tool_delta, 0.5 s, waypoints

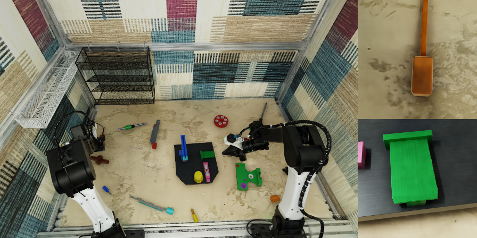R 215 837 503, -84 54 2, 4 2 100, 0. L -419 833 563, -10 75 65, 99 2 13, 49. Camera 872, -1 76 65, 100 1 0

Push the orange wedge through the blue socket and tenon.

L519500534499507504501
